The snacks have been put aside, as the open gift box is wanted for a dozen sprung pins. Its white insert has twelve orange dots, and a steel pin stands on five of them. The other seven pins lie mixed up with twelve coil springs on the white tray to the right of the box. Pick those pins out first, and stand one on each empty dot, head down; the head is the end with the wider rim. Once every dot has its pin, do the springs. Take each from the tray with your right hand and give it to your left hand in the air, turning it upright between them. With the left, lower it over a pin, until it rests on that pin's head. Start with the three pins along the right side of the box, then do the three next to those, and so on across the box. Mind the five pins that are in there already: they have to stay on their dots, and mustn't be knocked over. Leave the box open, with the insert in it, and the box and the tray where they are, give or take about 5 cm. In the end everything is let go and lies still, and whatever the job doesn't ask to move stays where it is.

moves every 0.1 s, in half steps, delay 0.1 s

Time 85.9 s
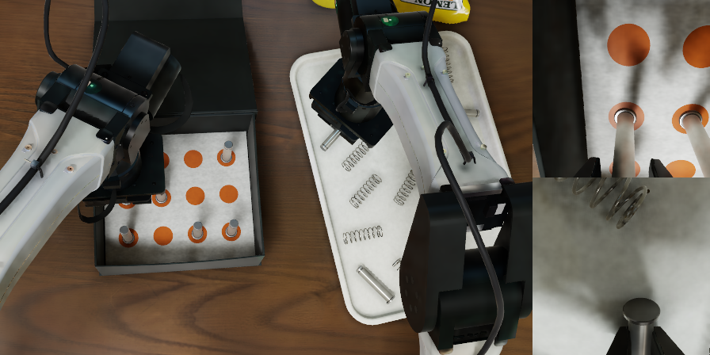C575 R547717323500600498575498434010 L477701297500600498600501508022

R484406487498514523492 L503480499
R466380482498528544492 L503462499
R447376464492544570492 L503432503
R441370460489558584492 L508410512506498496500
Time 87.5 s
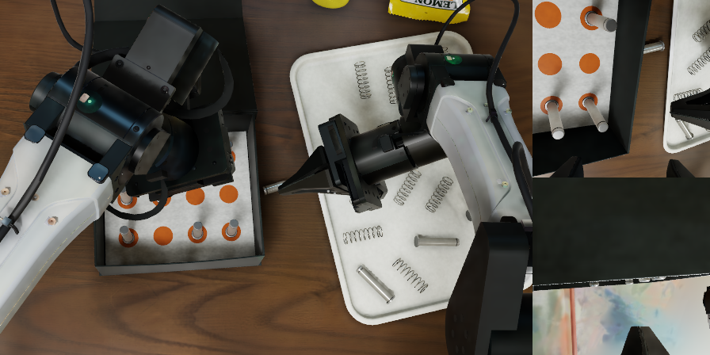C575 R523692295418552477523494403000 L503675297541591508589458515039

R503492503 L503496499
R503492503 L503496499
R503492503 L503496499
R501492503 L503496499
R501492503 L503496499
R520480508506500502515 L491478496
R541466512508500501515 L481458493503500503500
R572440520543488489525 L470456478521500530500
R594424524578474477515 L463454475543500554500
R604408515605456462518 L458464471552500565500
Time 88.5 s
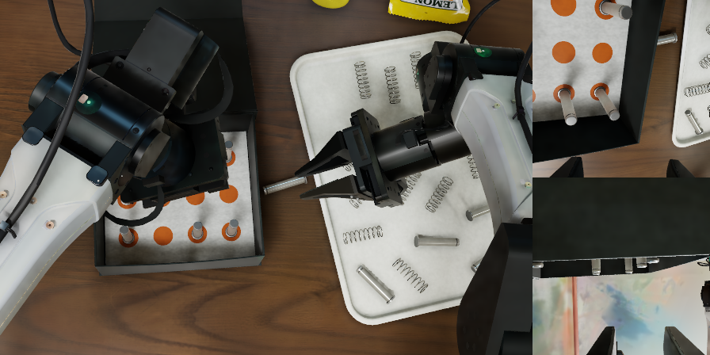C575 R532686297419555481525503403029 L501673293531595510594468513039

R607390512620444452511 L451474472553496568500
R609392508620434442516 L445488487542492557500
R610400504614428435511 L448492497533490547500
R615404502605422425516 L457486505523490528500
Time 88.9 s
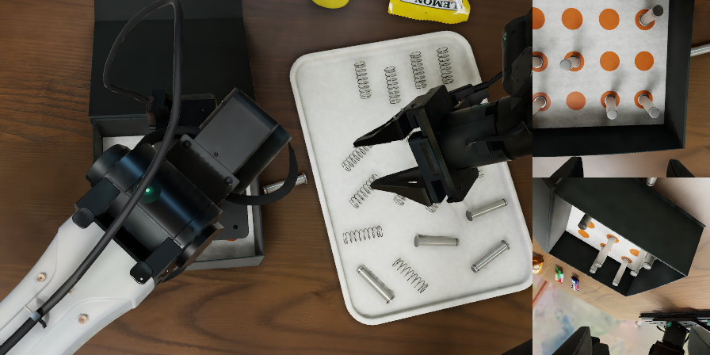C575 R547669299436577503554547430050 L498673288504596528600494506039

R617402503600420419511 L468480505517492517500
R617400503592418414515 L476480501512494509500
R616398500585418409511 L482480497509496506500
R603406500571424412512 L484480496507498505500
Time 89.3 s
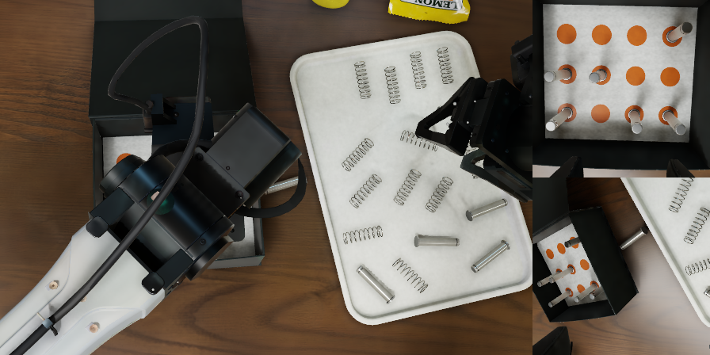C575 R563655300463589525589542481071 L496673289498595533600499508039

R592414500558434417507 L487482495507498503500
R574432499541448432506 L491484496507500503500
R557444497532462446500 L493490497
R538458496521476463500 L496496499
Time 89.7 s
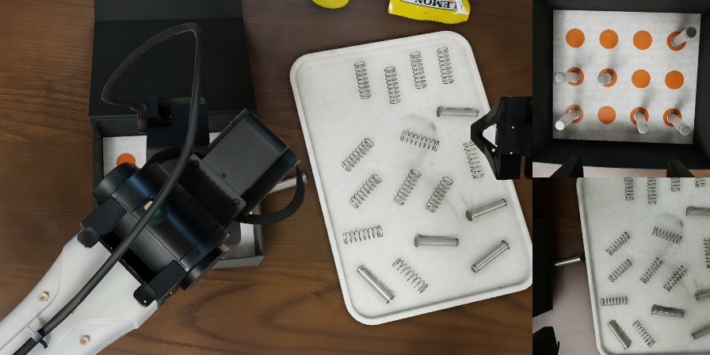C575 R573647301482591538598513515080 L494670288497593536600500509039

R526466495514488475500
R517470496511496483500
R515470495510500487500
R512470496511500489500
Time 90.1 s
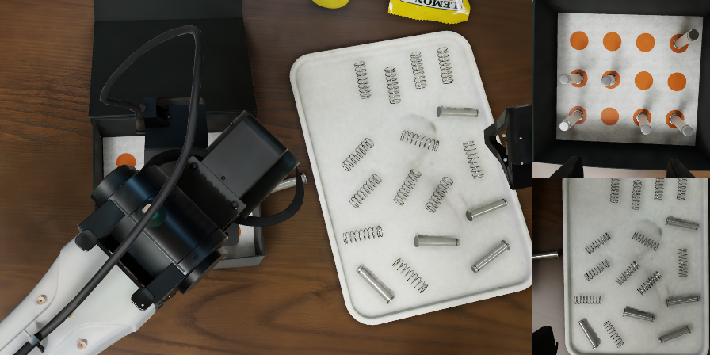C575 R575646301485591539597507522080 L494670288496593536600501509039

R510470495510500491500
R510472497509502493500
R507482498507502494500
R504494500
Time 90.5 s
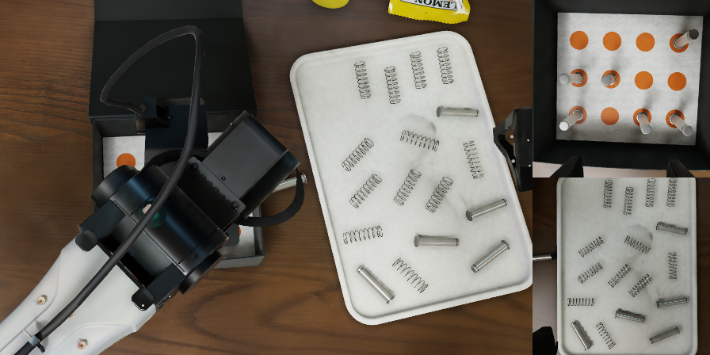C575 R576642301489589543598502522080 L494670288496593536600501509039

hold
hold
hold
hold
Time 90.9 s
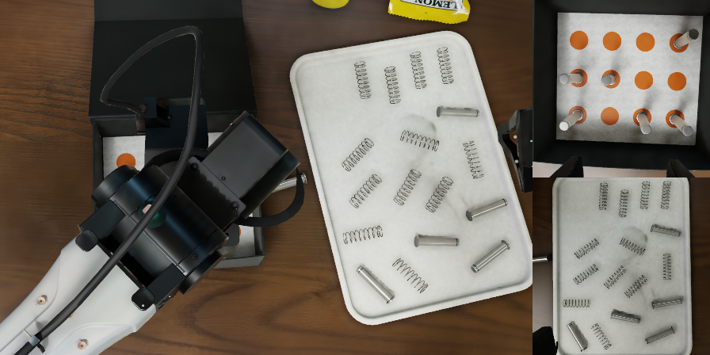C575 R577642301490589544598501521080 L494670288496593536600501509039

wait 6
R483522500493512506500
R470540501487524512500
R440572500476546518488
R418590502469566524488
R406606498465584525484
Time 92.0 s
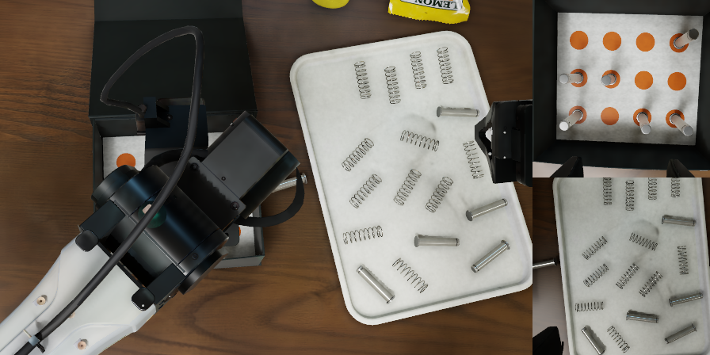C575 R569652302489592537599509507069 L494670288496593536600501509039

R408612498463596524490
R410618499462604520486
R411626504459608516490
R411636502456612513486
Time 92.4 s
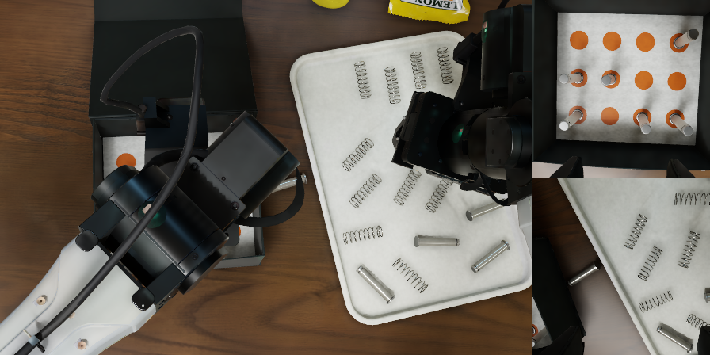C575 R552669302492597524591517463050 L494670288496593536600501509039

R409638501458612509490
R411634502463612503486
R412630500464610499491
R430618498470592495492
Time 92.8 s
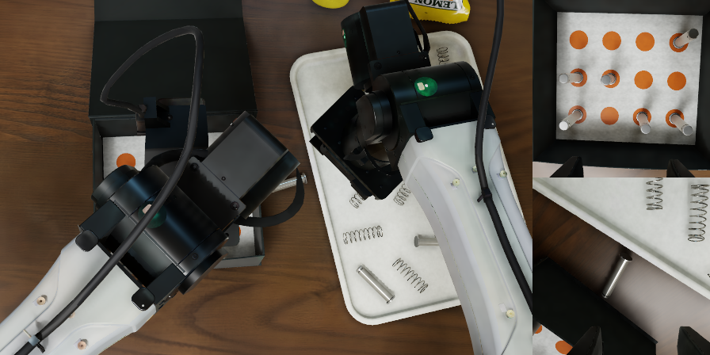C575 R536690303496600506561507421032 L494670288496593536600501509039

R448604501479576494500
R470572505490550494500
R487554501494530493500
R495538496496516494500
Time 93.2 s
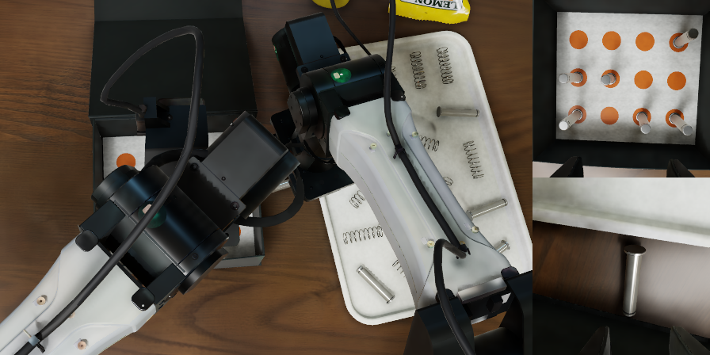C575 R530702304497600500535501406028 L494670288496593536600501509039

R498532489494506493500
R499526487492502493500
R498524489492500493500
R498524489492500493500
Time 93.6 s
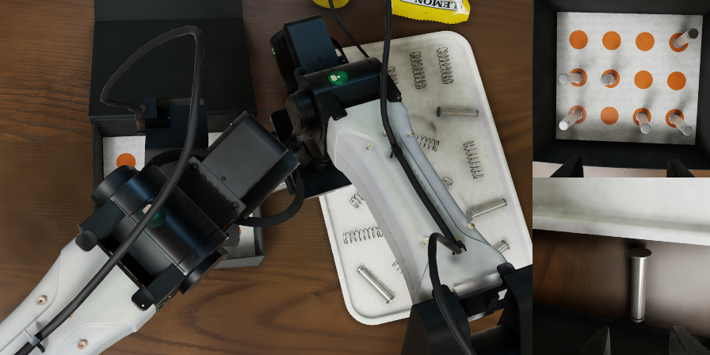C575 R530703304497600501532502405028 L494670288496593536600501509039

R498524489494500493500
R498518493495500496500
R502510494
R503506497
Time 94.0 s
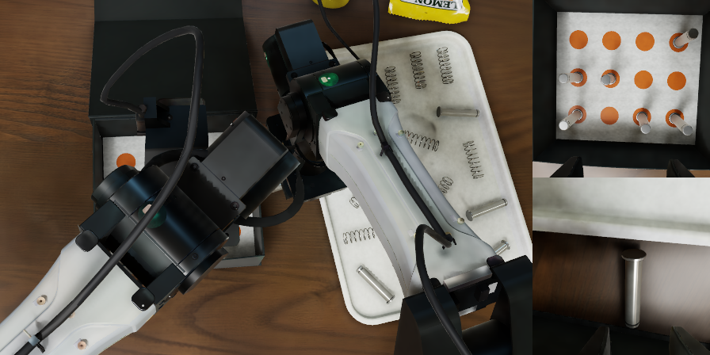C575 R529706303499600498532499405028 L494670288496593536600501509039

hold
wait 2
R502522501498502499500
R502542505
R503556503498504499500
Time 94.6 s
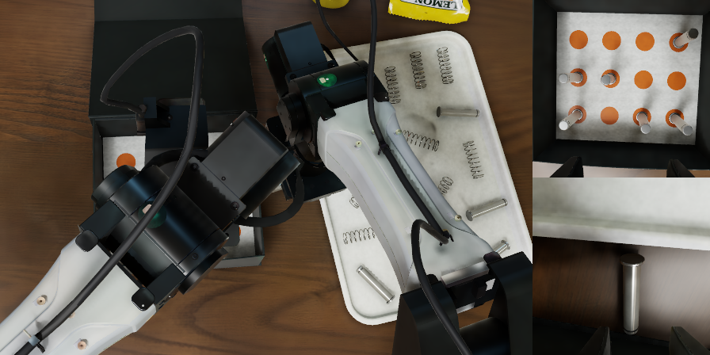C575 R530709304500600498532498405028 L494670288496593536600501509039

R503558499
R503542499
R503528499
R502514501
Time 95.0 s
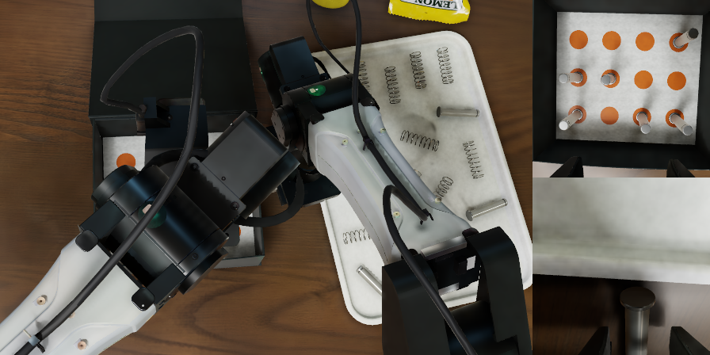C575 R530717303500600497531497405028 L494670288496593536600501509039

R502504501
hold
hold
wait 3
R501500503502500501472
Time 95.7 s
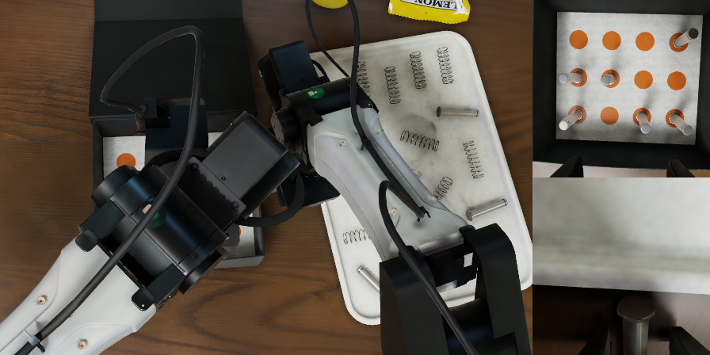C575 R530718303500600497531497405028 L494670288496593536600501509039

R501500503503500499472
R502498501500500500492
R502498501500500500492
R502498501500500500491
R500490504504500500491
R498480506
R500458504
R500434504504500501491
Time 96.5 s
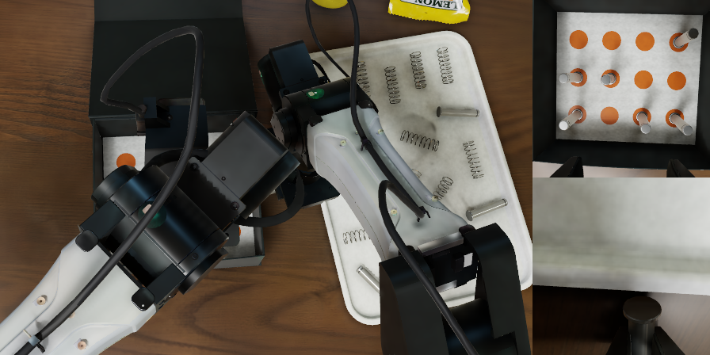C575 R530718303501600496531496405010 L494670288496593536600501509039

R493398502498504532491
R483364511499508562491
R474354507494512597491
R463362503493512617491
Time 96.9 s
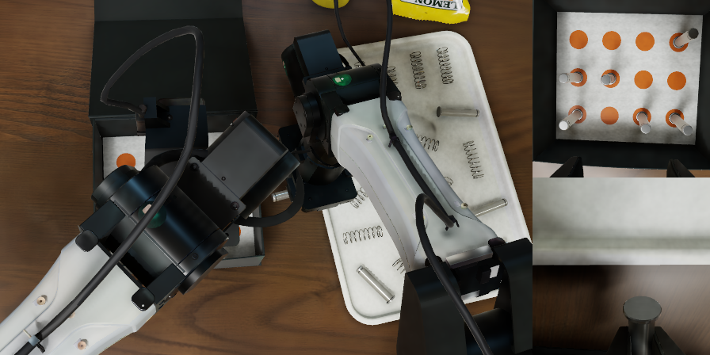C575 R533706300483598488525492403010 L494670288496593536600501509039

R450374491488510629491 L513498505491500484500
R440372487487508632491 L524496509485500468500
R428380493495506618491 L550488520470500439500
R419400505501506601491 L569478531459498417500
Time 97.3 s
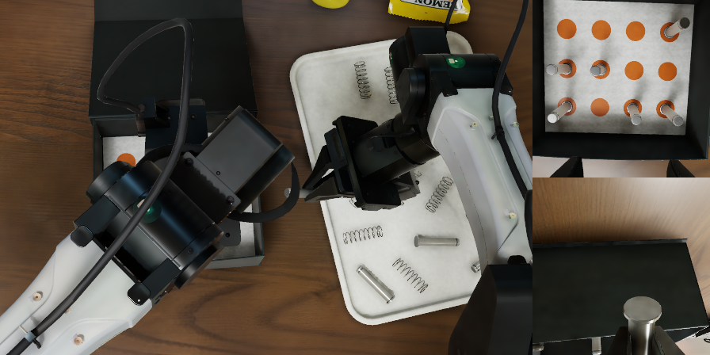C575 R530692294433571479519489402010 L496671288507596529599490510039

R423430511506504571491 L589476535458500415500
R432450508507504548491 L602482529460506422500
R451466504505504530491 L592502519470506445500
R466470500501502520491 L572516513482504465500
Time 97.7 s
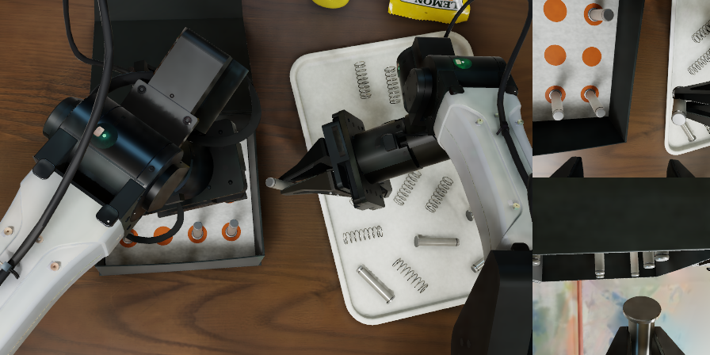C575 R521688295418553481520496402010 L508671294540591511589458516039

R480468503500504515491 L551524511491500479500
R483468504503504514491 L539532511496498488500
R485470505503502514491 L528542505493498495500
R485470505504502512491 L525548501492500499500
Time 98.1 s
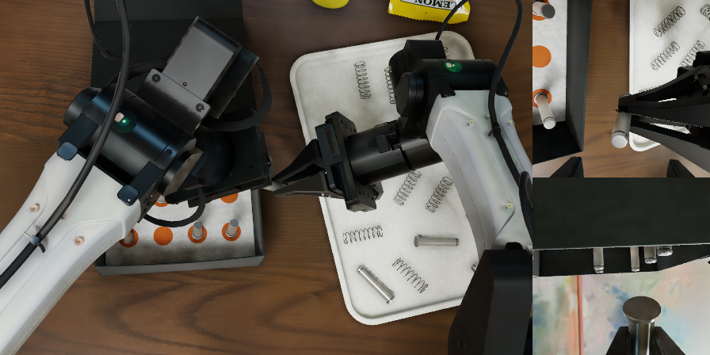C575 R520687295416551481519495402010 L514674296548587510586451517039

R488472504505502510491 L519536501494500500500
R490478503503500508491 L512524503
R495482502504500506491 L507514503
R497486503 L507512503
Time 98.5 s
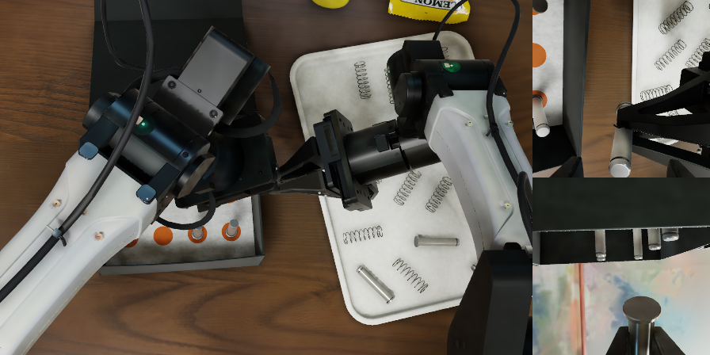C575 R519685295414547482519495402010 L515677295547588509586452517039

R499488504 L507512503
R501492503 L507512503
R501494503 L506512502
L504510501
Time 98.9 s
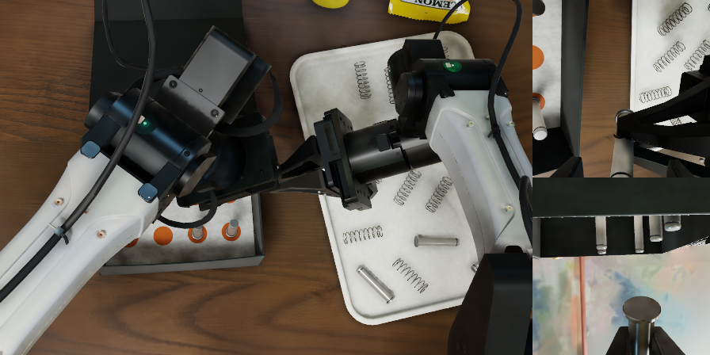C575 R518684295413547482519497402010 L516678296548588508586452518039

L502504501
hold
hold
hold
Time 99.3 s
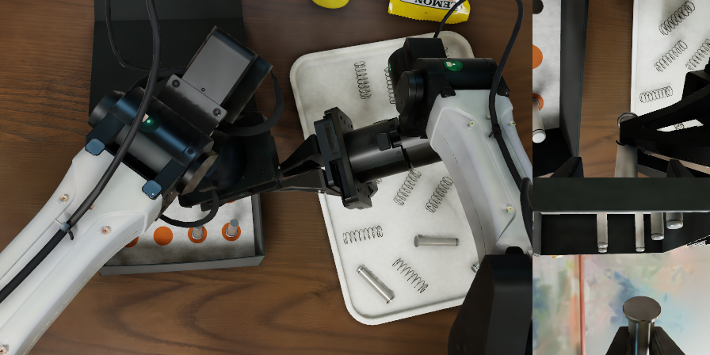C575 R518684295413547482519498402010 L516678296548587508586452518039

L500500500500500500461
L500500500500500500461
L500500500500500500485
L500500500500500500491
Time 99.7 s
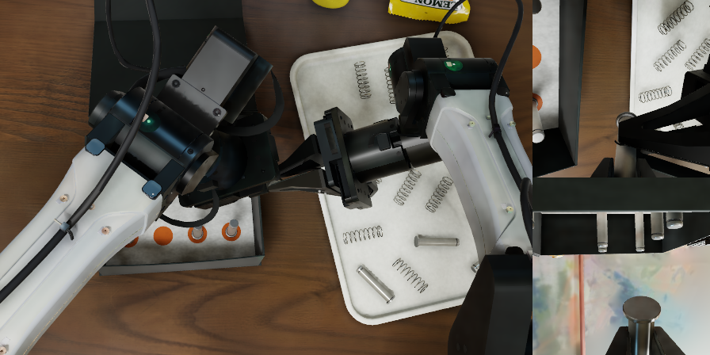C575 R518684295413547482519498402011 L516678296548587508585451518010

L500500500500500500491
L500500500500500500491
R502500501501500498521
R502500501501500498521
R522490504501500498515
R543480506
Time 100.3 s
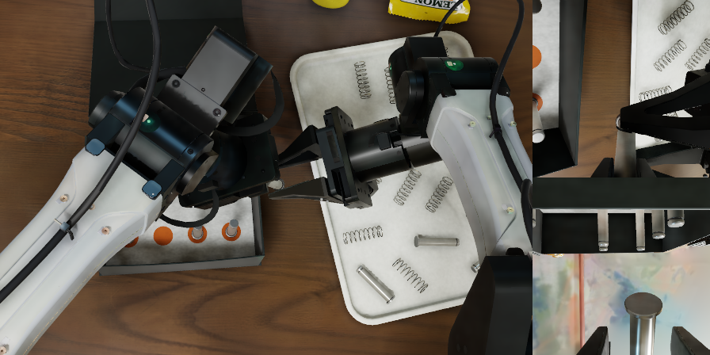C575 R519682295414547481519497402030 L516678296548587508585451518010

R566492500530484488500 L477502508500502511491
R584516494559468480500 L452502518500504522491
R579536473580448471500 L411500540501508541491
R570542459589436464500 L381488569507512554491
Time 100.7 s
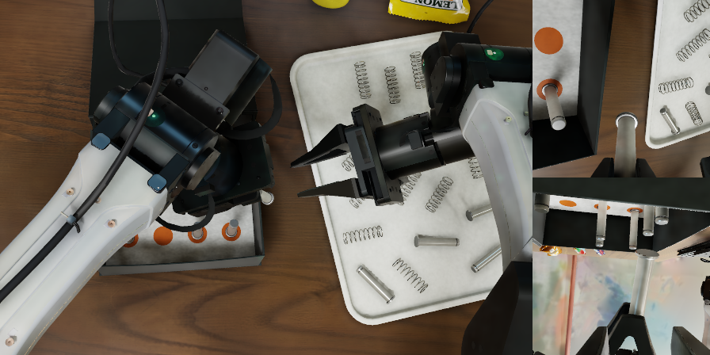C575 R529680295418556484530516406030 L511681293538593498591463520010

R565552450589424460500 L358484588513516561491
R566558446583418457500 L349490589513522565491
R568564447576412454500 L363500575513520548491
R569564445570406452500 L380508565514516531491
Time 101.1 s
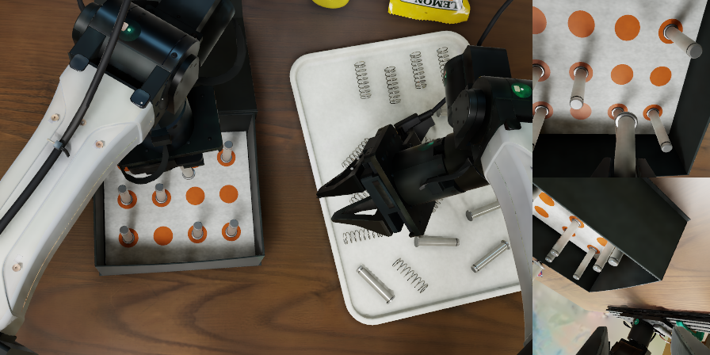C575 R537684288436576489566546440030 L490682304509600495599492514010

R571562446564400452500 L413510541510512519491
R568560447558396450500 L441518520506510513491
R568560447548390448500 L467512507505508510491
R566558446543388446500 L478498502504506506491
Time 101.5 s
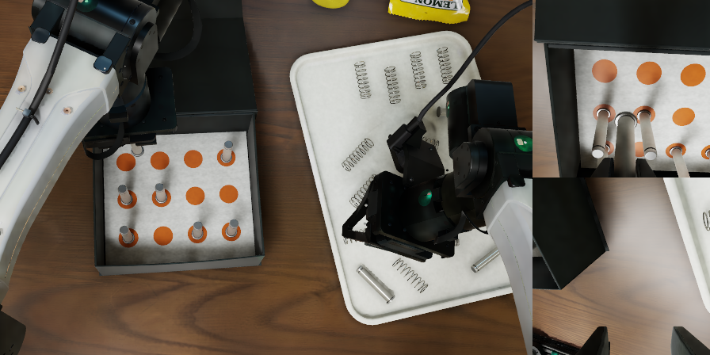C575 R545690280460592494592540496030 L481686307502600496600499510010

R568556447534386445500 L481484505507502505491
R570554448526386444500 L483482506507502503491
R562560456516400448500 L482480508507500503491
R556568462507416454500 L484480507507500503491
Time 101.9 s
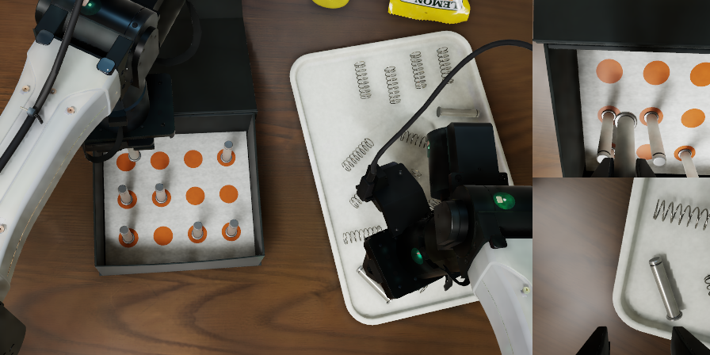C575 R553696274486599499585512551030 L480687307501600496600499509010

R541566471500446468500 L484478507507500503491
R528560477495468479500 L490478505506500500491
R518542486494484487500 L494480504
R513530484493492491500 L497486501
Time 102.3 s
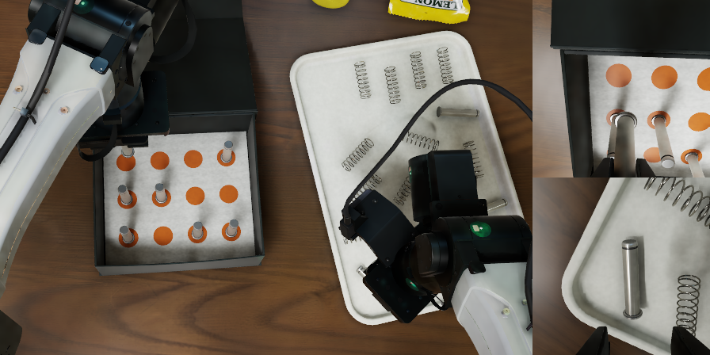C575 R557703272497600501572501569030 L478685308500600498600500509010

R508524486492496493500 L500494500
R508524486491498494500
R506524485491498494500
R506524485491498494500
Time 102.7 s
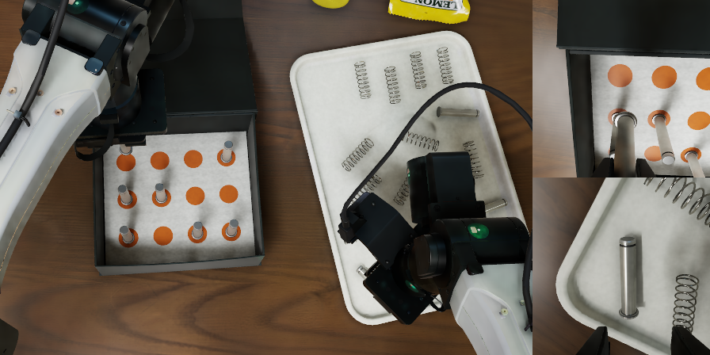C575 R557703271498600501571501570030 L478685308500600499600500509010

R505520487493498497500
R504514491494500498500
R502510494
R503506499
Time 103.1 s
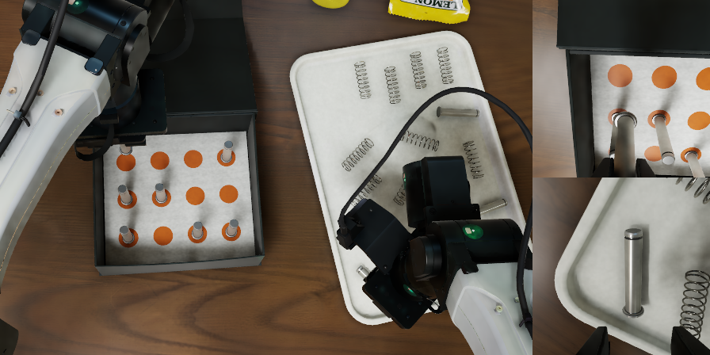C575 R558705270500600498571501571030 L478685308500600499600500509010

hold
hold
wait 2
R499520497 L497516503
R495540496 L491532507
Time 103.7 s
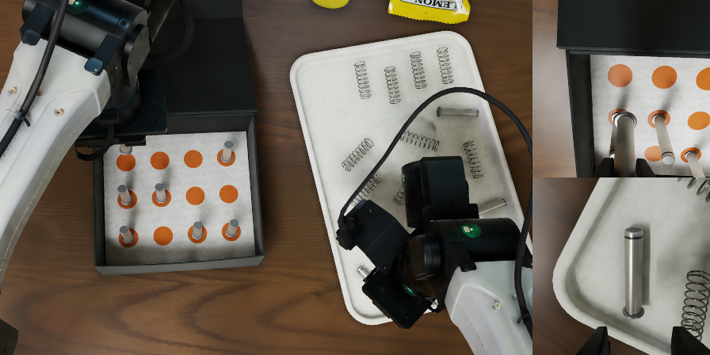C575 R558706270500600499571501571030 L478685309500600499600500509010

R495552490 L489554502
R495552490 L490572494495500502491
R496538494 L494574489492502503491
R498526495 L494566487493502502491
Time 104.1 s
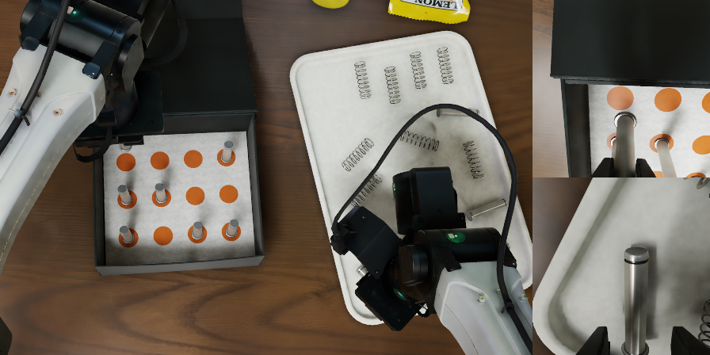C575 R558715269500600498571501571030 L477693310501600501600499509010

R497512497 L495554490495502502491
R496506499 L496546488493502502491
R496502499 L495532490495500502491
L495526490
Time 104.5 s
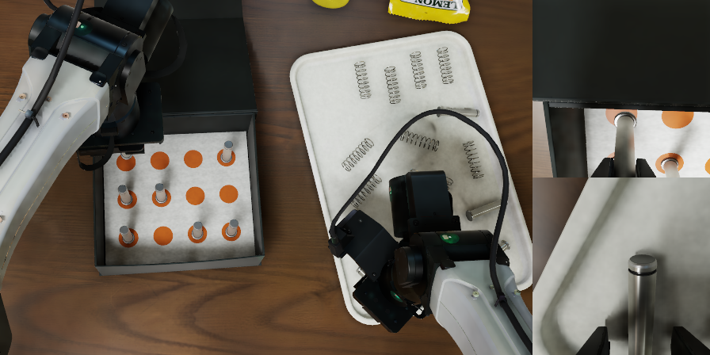C575 R558717269500600498571502571030 L477698310501600501600499509010

L495522490495500502491
L497518490
L497518490
L497518490
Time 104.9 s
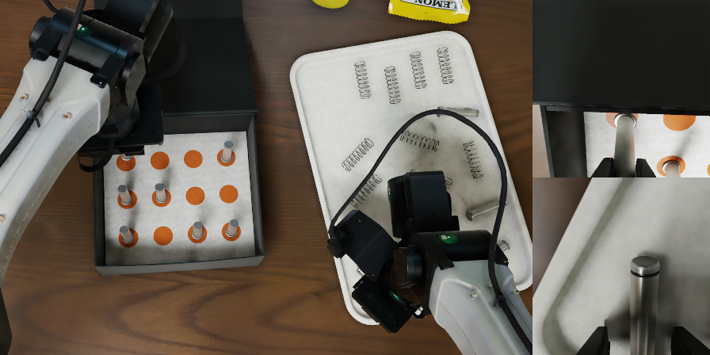C575 R557717269500600498571502571030 L477699310501600501600499509010

L497514492
L500510496
L499508497
L501506498
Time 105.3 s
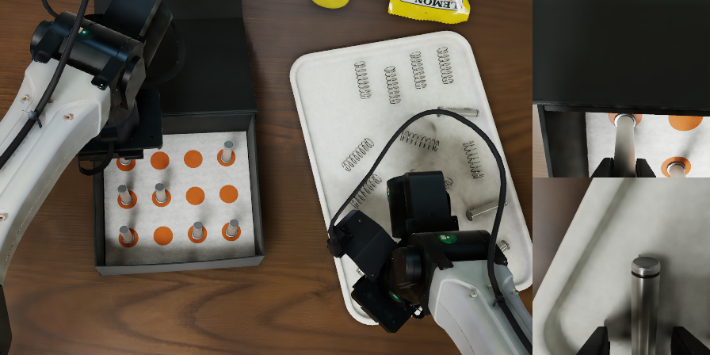C575 R557717269500600498571502570030 L477700309500600500600500509010

L501504498
hold
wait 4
R500500500500500500471 L500504500
R500500500500500500471 L500508500
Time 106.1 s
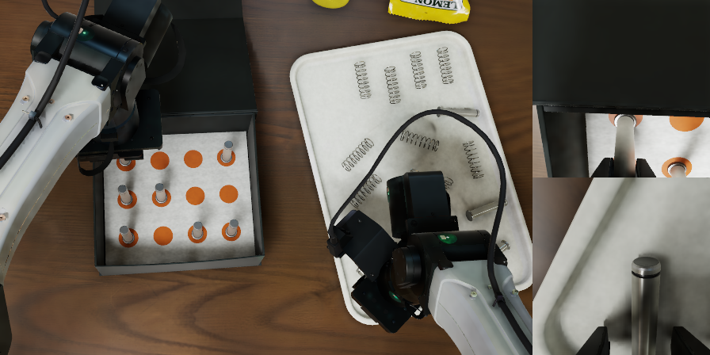C575 R557717269500600498571502570010 L477700309500600500600500509010

R500500500500500500491 L500510500
R500500500500500500492 L500514500
R500500500500500500492 L499512497
L499510497
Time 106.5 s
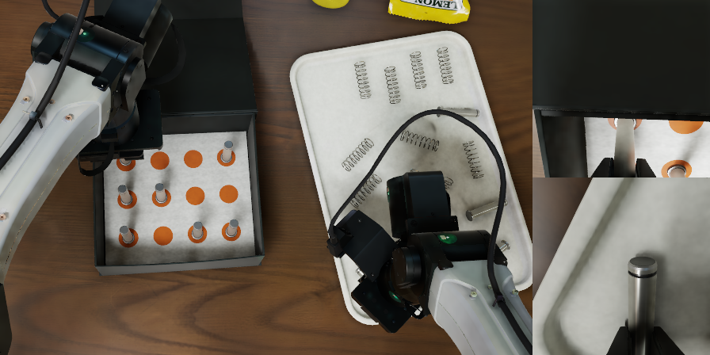C575 R557717269500600498571502570010 L477701309500600500600500509010

R500490506504500500492 L501508498497500501515
R500482511508500501492 L500506500498500499515
R499456508506500500492 L500506500498500499511
R498432506504500501492 L500504500
